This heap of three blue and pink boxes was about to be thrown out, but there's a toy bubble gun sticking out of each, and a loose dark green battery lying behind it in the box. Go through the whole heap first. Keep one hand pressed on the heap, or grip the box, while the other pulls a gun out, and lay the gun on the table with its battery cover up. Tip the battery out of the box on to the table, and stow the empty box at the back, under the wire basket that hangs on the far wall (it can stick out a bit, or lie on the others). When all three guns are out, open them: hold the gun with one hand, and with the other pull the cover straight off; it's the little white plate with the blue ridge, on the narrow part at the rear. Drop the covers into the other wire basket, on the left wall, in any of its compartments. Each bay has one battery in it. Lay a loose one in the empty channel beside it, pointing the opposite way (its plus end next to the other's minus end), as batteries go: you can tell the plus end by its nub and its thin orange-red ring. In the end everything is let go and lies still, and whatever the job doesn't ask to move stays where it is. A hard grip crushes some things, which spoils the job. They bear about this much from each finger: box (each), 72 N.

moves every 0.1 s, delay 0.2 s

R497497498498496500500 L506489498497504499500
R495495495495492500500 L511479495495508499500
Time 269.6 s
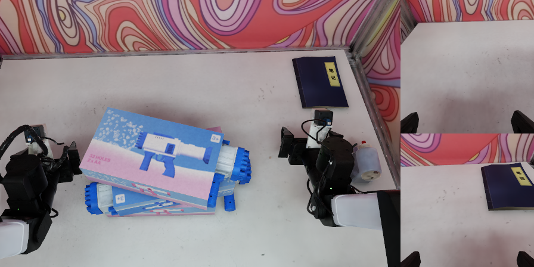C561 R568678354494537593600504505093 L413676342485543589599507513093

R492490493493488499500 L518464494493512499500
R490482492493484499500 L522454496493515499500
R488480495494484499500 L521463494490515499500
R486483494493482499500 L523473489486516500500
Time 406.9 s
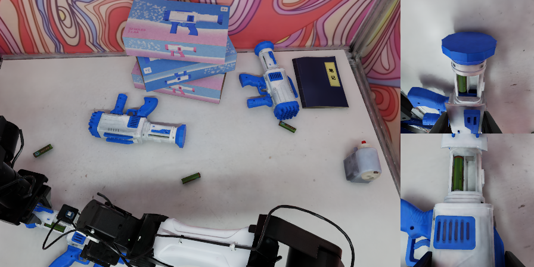C561 R444687292437575517529502596068 L417676298516598489532505595034

R523532492495500486490 L498491501
R523532492495500486490 L498491502503501500490
R523532492495500486490 L498491502503501500490
R523532492495500486490 L498492502
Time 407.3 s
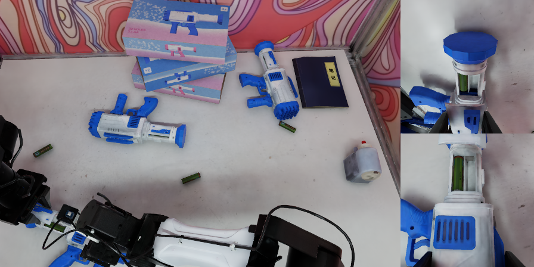C561 R444687292437575517529502596068 L417675298516598489532506595034

R523532492495500486490 L499494501
R523532492495500486490 L500497500
R523532492495500486490
R523532492495500486490
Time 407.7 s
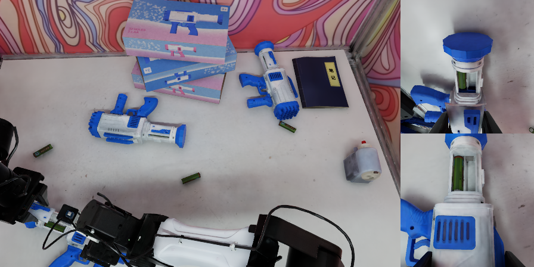C561 R444687292437575517529502596068 L416673299516598491533503594034

R523532492495500486490
R523532492495500486490
R518523494496500489490 L507494513502501503490
R512515496497500492490 L514488524503502506490
R512514496498500493490 L513489524503501507490
R507507498499500495490 L507488525501500510490
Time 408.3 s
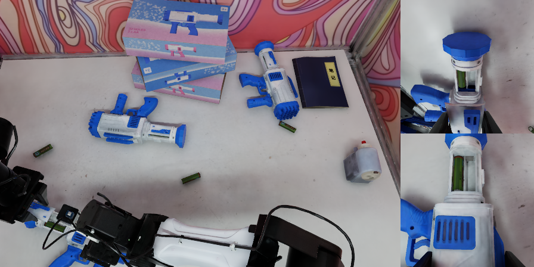C561 R444687292437575517529502596068 L417671300516598493534502594034

R504501499499500497490 L497486525501499514490
R500496500500500499490 L493481531502499516490
R496490501501500502490 L489478531504501518490
R492483503502500504490 L484478528503501519490
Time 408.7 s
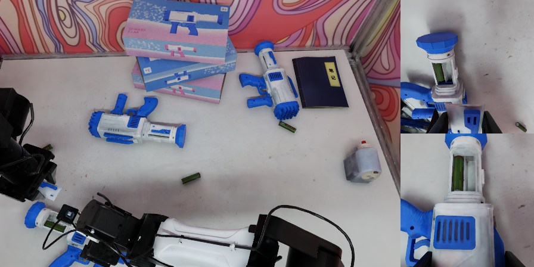C561 R444687292437575517529502596068 L420664310508600498537499593034

R489478504502500506490 L480480524503500519490
R487475505503500507490 L478480525503501520490
R485471506503500509490 L478479526504501521490
R483468506503500510490 L478479527504502520490
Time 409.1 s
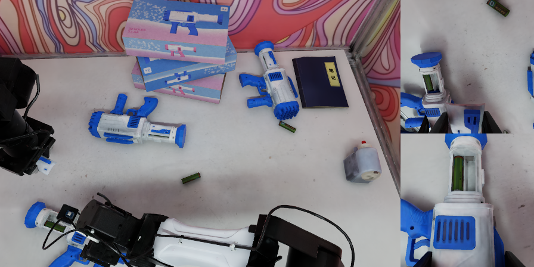C561 R444687292437575517529502596068 L417655321493600505539498592034

R483469506503500510526 L478478529504502521490
R483469506504500509526 L477477530505502521490
R483469507504500509524 L478478529505503521490
R482467507504500510500 L478477530505504521490
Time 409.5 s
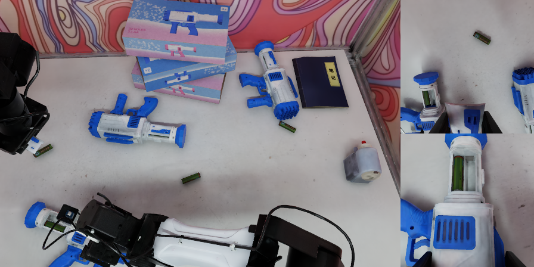C561 R444687292437576517529502596080 L412646329477597512541498591034

R480466507504500511500 L478476531505504521490
R480465508504500512500 L478476532505504521490
R480466507504500512500 L478476533506503521490
R482469506504500511500 L478475533506503522490
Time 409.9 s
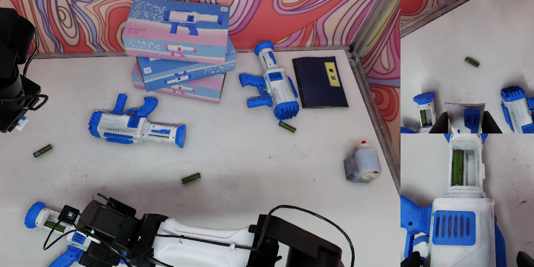C561 R444687292438577517529502596092 L407637338463591520544498590034

R487475505503500508500 L479475533506503521490
R506472501500500501500 L477469538508504524490
R524467498498500494500 L475464543509504526490
R536471507497500492500 L475464544510503525490
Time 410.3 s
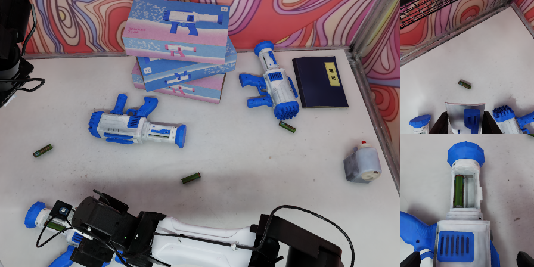C561 R440682293433572519528502596092 L402628347450582528547499588034

R541479518498500493500 L476466542510503524490
R545495528498499494500 L478470539509502522490
R537510519497499493500 L482479529507501517490
R537518514496497493500 L479477530509500517490
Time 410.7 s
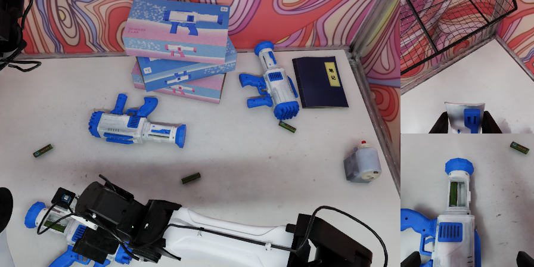C561 R446670297433571520530501595092 L397617358438569538552500585034

R536516513496495494500 L476476530509500517490
R539512517497495496500 L473470534511500519490
R532507514498496498500 L478476529510500515490
R532506515498496499500 L472480525510499513490
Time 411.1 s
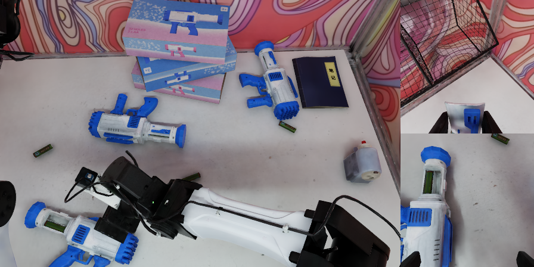C561 R455671306435573520530501595092 L392611364432558544555502583034

R531506514499494501500 L466484520509499512490
R534507517499493502500 L458480515509499511490
R528506513499494502500 L467470510512499509490
R526504515499494503500 L472464510515500507490
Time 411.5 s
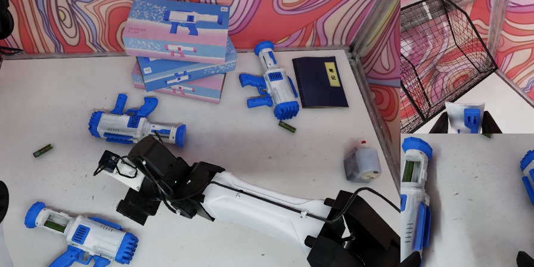C561 R465671314435573520530501595092 L384611370427552545556508582034

R525504514500493504500 L468470509512498506490
R530504517500492505500 L465480511510498505490
R526505512499493504500 L477484512509500503490
R525504512499493505500 L484488516509501503490
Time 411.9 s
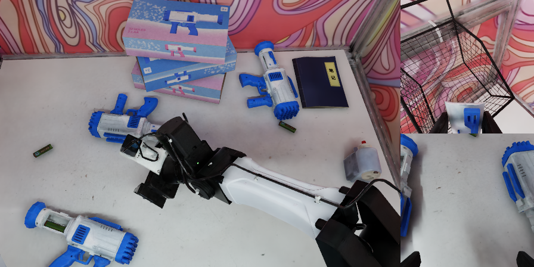C561 R473672323432570520529501596092 L374606370424546546555507583034

R524504511499492505500 L487490518508502502490
R528507514499491506500 L485492519507501502490
R524509509498493504500 L486493517507500502490
R524513510498492505500 L491496515506500502490
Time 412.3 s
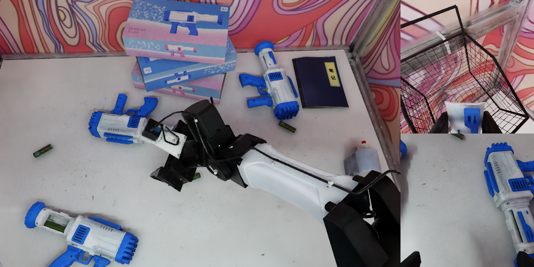C561 R481670332427566520526500596092 L369604371424544547555506583034

R524518510497491506500 L497498514505501502490
R527522514497490507500 L499497514506501501490
R522524510496492505500 L499497513506500501490
R521524510496491506500 L498497513506500502490
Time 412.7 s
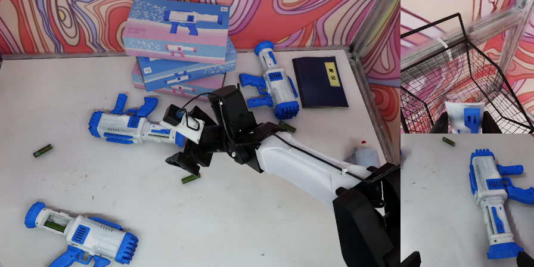C561 R487668339423561520524498597092 L366604371424544548555506583034

R519521511498490509500 L498497512506500502490
R520520515498489511500 L499495509505500501490
R518519510497491509500 L499497506504499501490
R510522507497492508500 L499499503502499501515
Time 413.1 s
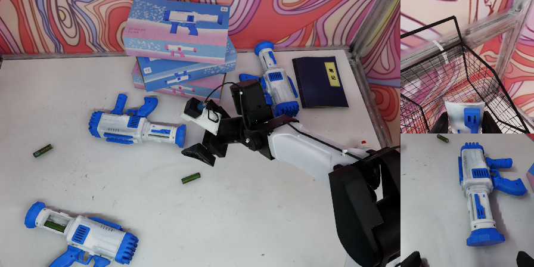C561 R497673348419555517520499598092 L366604374424542549556504583034

R500522501497491507500 L500498501501499501515
R496525501497491507500 L500498499501500500514
R499526500496493506500 L500499498
R501522497495494505500 L500500498
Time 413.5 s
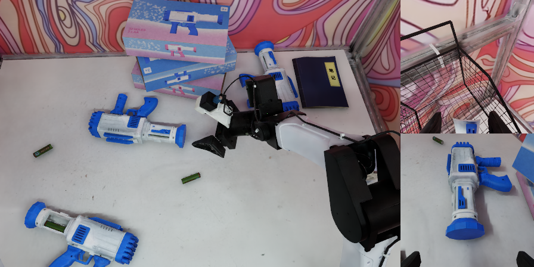C561 R501677354415550516517498599092 L366603375424540551556502583047

R500518495495496504500 L500500498
R496516494495496503500 L500500498
R494518493494496502500 L500500498
R494521492493497502500 L500500498
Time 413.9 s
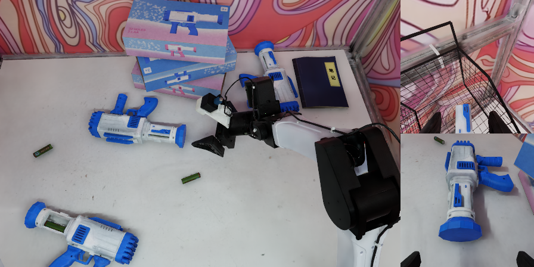C561 R501680356413547514514497599092 L366603375424540551556502583047

R494523491493497502500 L500500498
R493523489492497501500 L500500498
R494522488492497501500 L500500498
R496520487491497501500 L500500498
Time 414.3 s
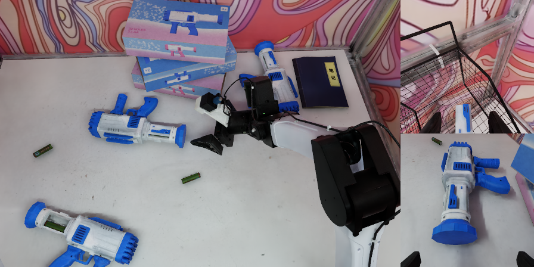C561 R500681358412545515514495599092 L366603375424540551556502583047

R498518488492497501500 L500498498
R499517488492498501500 L500498498
R499517488492498501500 L500497498
R499518488491497500500 L500497498
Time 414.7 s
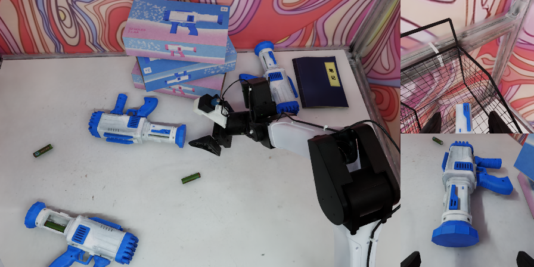C561 R499682358412545514513495599092 L366604375424541550556502583047

R499518488491498500500 L500497498
R500514489493498500500 L500497498
R500506492496499500500 L500497498
R500502494 L500497498
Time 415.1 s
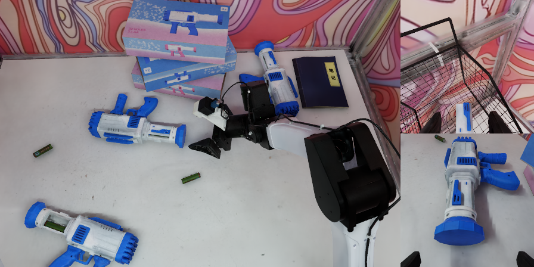C561 R499685357411545511512499599092 L366604375424541550556502583047

R500502496 L500497499
R500502497 L500497499
L500497499
L500497499
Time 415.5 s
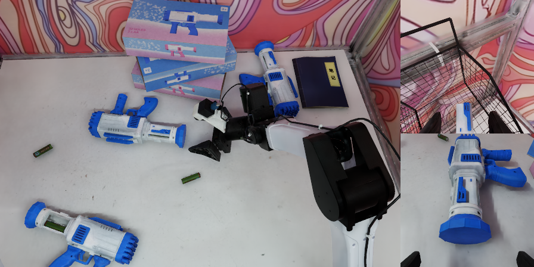C561 R499686355411545509511502599092 L366604375424541550556502583047

L500497499
L500498500
R501498501
R500498501
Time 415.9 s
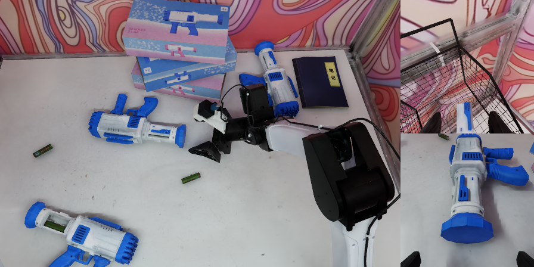C561 R499687355411545509511502599092 L366604375424541550556502583047

R500498501
R500498501
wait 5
R494501501 L514499496
R487505501 L529498491
R485506502 L531498489
R485508504 L539502489501498498500
R488512508 L538510489501496495500
R489514510501503499500 L539521488500495493500
